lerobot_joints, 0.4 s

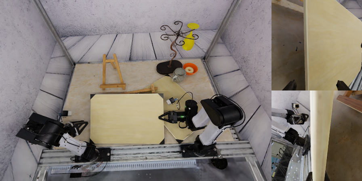R joints 11 99 7 66 -75 36, 183 -101 90, 5 99 -11, 49 -12 -87, 10. L joints 71 99 41 -86 53 105, 161 356 108, 60 -72 -34, -40 -64 66, 53. Camera -149 44 891, 56 0 -83, -4 -100 -2
{"right_j1.pos": 11.3, "right_j2.pos": 98.5, "right_j3.pos": 6.5, "right_j4.pos": 65.9, "right_j5.pos": -75.2, "right_j6.pos": 36.1, "right_grip.pos": 11, "left_j1.pos": 70.6, "left_j2.pos": 98.7, "left_j3.pos": 40.7, "left_j4.pos": -86.2, "left_j5.pos": 53.1, "left_j6.pos": 104.7, "left_grip.pos": 56}

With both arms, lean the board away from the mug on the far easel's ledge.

{"right_j1.pos": 11.3, "right_j2.pos": 98.5, "right_j3.pos": 6.5, "right_j4.pos": 65.9, "right_j5.pos": -75.2, "right_j6.pos": 36.1, "right_grip.pos": 0, "left_j1.pos": 57.5, "left_j2.pos": 95.9, "left_j3.pos": 36.4, "left_j4.pos": -71.5, "left_j5.pos": 61.2, "left_j6.pos": 88.5, "left_grip.pos": 55}
